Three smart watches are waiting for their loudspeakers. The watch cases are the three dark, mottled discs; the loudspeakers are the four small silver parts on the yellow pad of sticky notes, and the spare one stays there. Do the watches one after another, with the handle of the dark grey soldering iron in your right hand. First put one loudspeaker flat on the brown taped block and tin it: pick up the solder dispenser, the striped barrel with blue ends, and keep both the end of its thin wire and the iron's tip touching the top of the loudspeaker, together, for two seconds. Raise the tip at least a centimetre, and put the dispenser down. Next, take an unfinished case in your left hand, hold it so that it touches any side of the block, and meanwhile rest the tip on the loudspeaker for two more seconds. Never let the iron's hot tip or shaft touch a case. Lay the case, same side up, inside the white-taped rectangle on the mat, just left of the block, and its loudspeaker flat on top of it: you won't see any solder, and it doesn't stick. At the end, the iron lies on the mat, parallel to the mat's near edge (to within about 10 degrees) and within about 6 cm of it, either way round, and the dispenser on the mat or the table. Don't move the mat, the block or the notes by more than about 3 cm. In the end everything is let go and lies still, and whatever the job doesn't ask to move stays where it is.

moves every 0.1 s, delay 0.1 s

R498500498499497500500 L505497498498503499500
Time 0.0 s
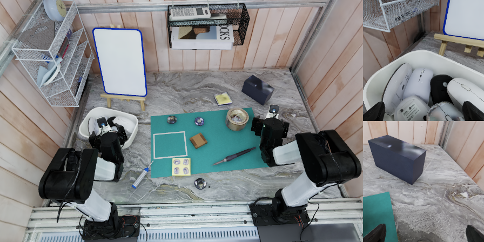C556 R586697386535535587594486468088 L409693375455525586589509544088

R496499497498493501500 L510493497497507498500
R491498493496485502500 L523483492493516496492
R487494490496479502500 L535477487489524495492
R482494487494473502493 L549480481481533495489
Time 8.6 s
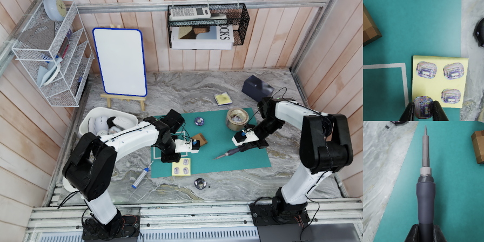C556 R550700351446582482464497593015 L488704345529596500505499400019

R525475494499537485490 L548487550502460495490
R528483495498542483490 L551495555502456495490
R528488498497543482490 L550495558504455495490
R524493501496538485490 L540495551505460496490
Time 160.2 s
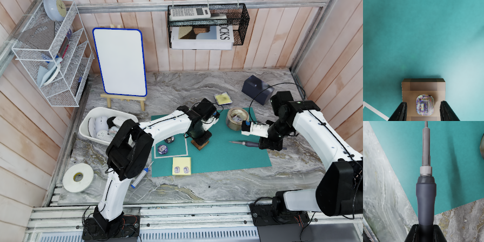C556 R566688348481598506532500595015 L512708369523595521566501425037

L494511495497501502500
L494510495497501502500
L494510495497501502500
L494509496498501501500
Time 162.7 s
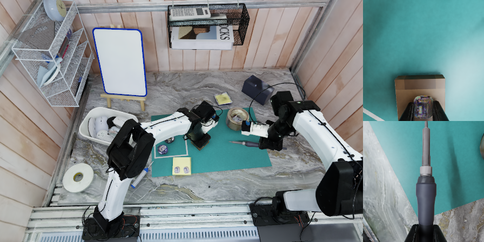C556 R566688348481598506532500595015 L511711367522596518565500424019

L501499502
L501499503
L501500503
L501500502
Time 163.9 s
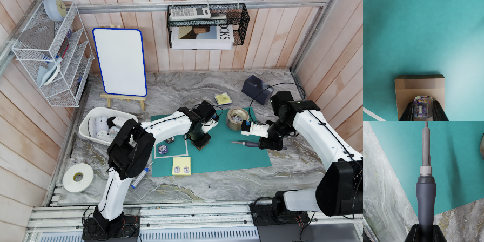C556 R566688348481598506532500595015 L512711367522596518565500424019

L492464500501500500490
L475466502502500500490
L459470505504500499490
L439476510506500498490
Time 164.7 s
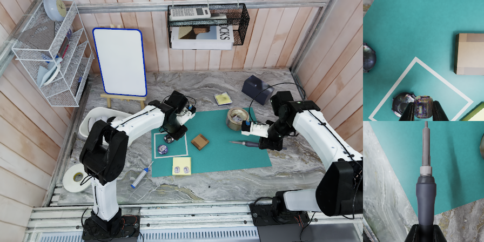C556 R566688348481598506532500595015 L486703373520595523568503427019

L478506503503506497490
L491512498500505498490
L497514494497504499490
L500514494497503499490
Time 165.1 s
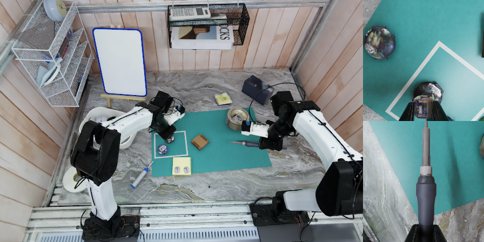C556 R566688348481598506532500595015 L477705375522595524566504425019

L499517493496502500490
L499516493496501500490
L498514493496501501490
L498511493496501500490
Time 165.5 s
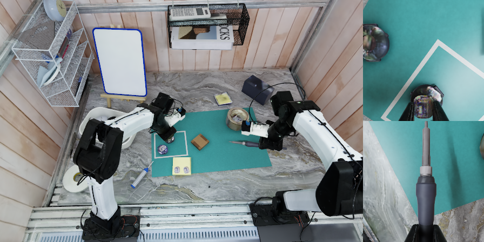C556 R566688348481598506532500595015 L477709374522595522565502424019

L498510493497501500490
L498507493
L499505494
L498505494
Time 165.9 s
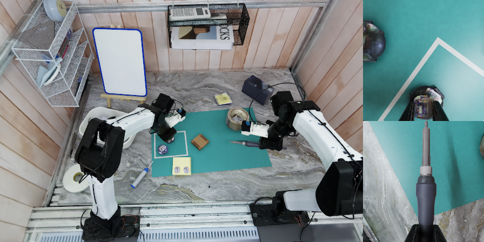C556 R566688348481598506532500595015 L477710374521596520565502424019

L498505494
L498505494
L499504494
L499502496
hold
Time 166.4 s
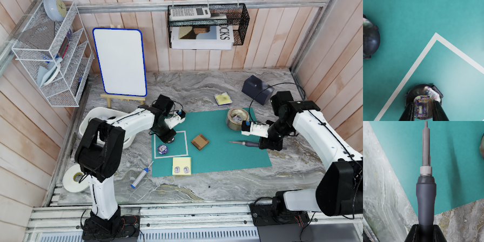C556 R566688348481598506532500595015 L477712373521596519564501423019

hold
hold
hold
L501498500500500500516
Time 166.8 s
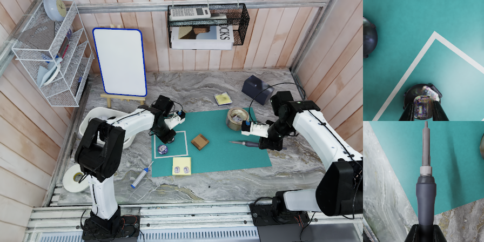C556 R566688348481598506532500595015 L477712372522596518564500423019

L501498500500500500516
L501498500500500500512
L501498500
L501490499
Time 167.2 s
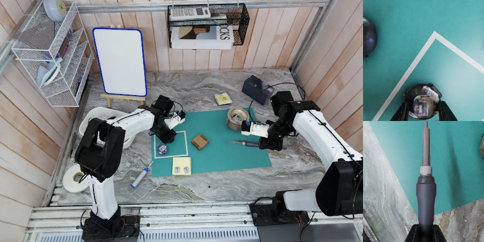C556 R566688348481598506532500595015 L477712372522596518564500423033

L501483499
L502469495500497500500
L504455492501494500500
L507459476502483499500
L510469461502473500500
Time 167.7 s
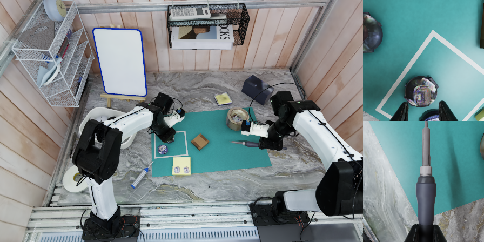C556 R566688348481598506532500595015 L477706371521596518567499426033

L512486440499461500500
L511497430498451501500
L507501434499446501500
L504498443501444501500
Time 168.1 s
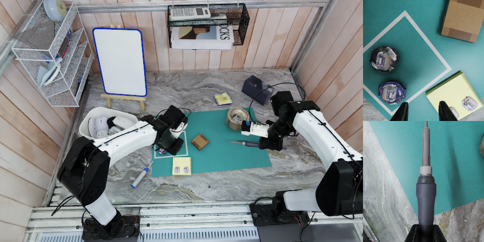C556 R566688348481598506532500595015 L484701351517596522585497448033

L499502460502451501500
L494509471503458502500
L489513486503470503500
L488514496503480503500
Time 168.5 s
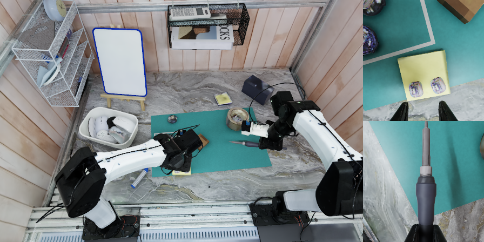C556 R566688348481598506532500595015 L488702336508597525599496484033

L489509502504488503500
L492506504504493503500
L494503504504495504500
L495502504504497504500
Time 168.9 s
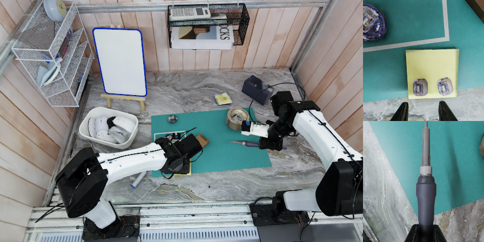C556 R566688348481598506532500595015 L487704335505597526600496496033

L494502504503497504500
L495502504503498504500
L496502503502499504500
L497502501502499503500
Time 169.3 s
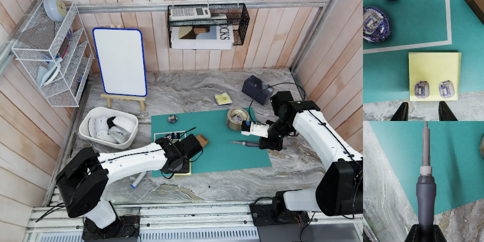C556 R566688348481598506532500595015 L486705336503596528600498498033

hold
hold
hold
hold
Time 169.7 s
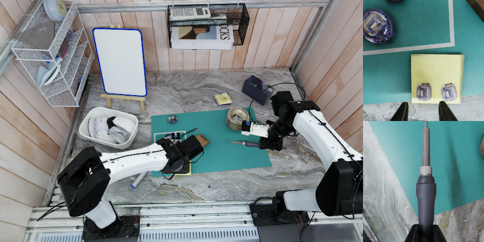C556 R566688348481598506532500595015 L485705336501596529600500499033

hold
L500505499499501500500
L500511499
L500516499
L501518500500502500500
L503515501
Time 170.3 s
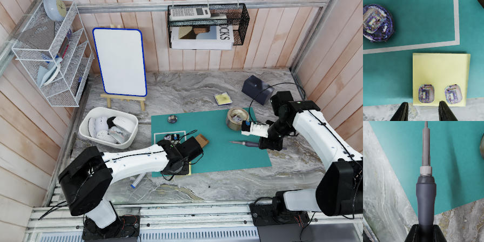C556 R566688348481598506532500595015 L484708335499596529600501499033

L505512503
L505508503
L505507502
L503504502
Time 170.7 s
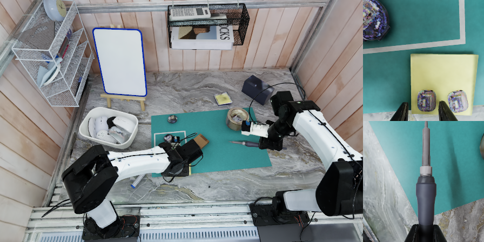C556 R566688348481598506532500595015 L485711336500596529600501499033

L503503501
L502502501
L502502500
L501502500
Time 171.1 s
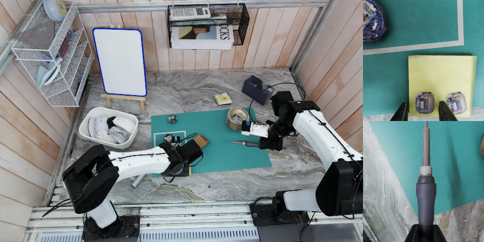C556 R566688348481598506532500595015 L485712336500596529600500498033

L501502500
hold
hold
hold
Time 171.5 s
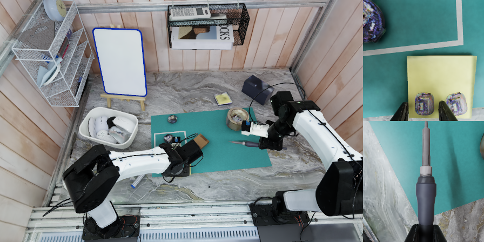C556 R566688348481598506532500595015 L485712336501596529600500497033

hold
hold
L500501500
L500502500
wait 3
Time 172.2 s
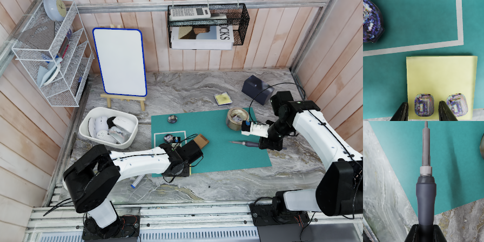C556 R566688348481598506532500595015 L485713336501596529600500497033

hold
hold
L500500500499500500477
L500500500499500500477
L500500500499500500487
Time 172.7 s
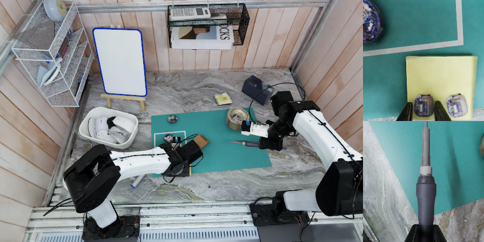C556 R566688348481598506532500595015 L485713336501596529600500497021

L500500499499500500492
L501499499499500499492
L501499499499500499492
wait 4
L501492499
L501484499
L503469502501502500490
L504455506502503499490
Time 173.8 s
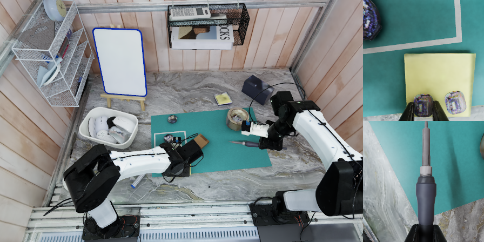C556 R566688348481598506532500595015 L486712335501596527600500496019

L513457520504511499490
L520466530505519499490
L531482547506532501490
L541495559506542502490
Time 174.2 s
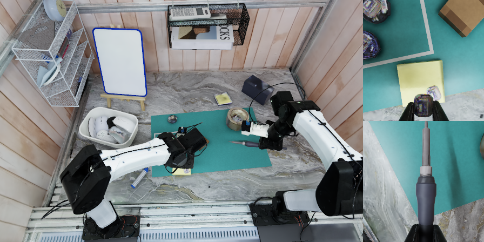C556 R566688348481598506532500595015 L492700341507595529599497484019

L548500565507547501490
L552497564508548499490
L545496553507543497490
L538499542506537497490
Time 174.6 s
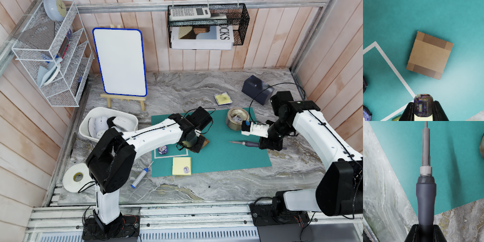C556 R566688348481598506532500595015 L505702360517595526585499447019

L523510524503525500490
L512518512500516502490
L505519505499509502490
L503515504499505502490
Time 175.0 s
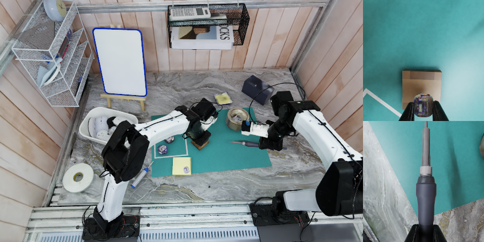C556 R566688348481598506532500595015 L511706366522595521569500427019

L502509505
L502507506501501500490
L502505507
L502505507501499500490
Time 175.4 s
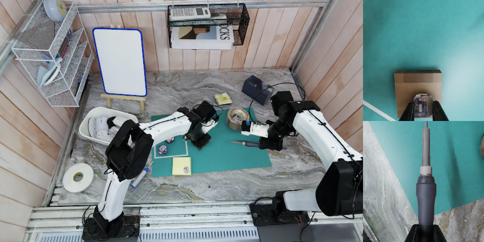C556 R566688348481598506532500595015 L511710366521596518566500425019

L502504507
L502501507
L502499508
L502499508
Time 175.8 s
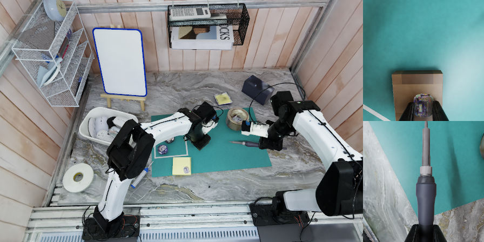C556 R566688348481598506532500595015 L511711365520596517566500425019

L502499508
L502499507
L502499506
L501499505
L501499504
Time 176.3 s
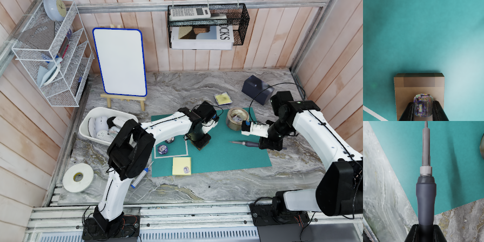C556 R566688348481598506532500595015 L511711366521596518566500425019

L501499502
hold
hold
hold
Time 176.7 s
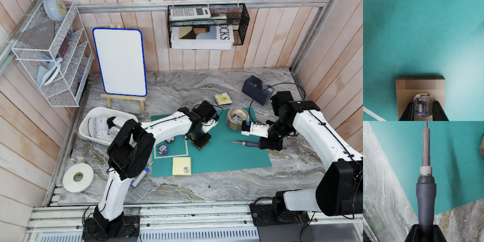C556 R566688348481598506532500595015 L512711367521596519566500425019

hold
L501500499500500500516
L501499499500501500516
L501499498500501500512
L501499498
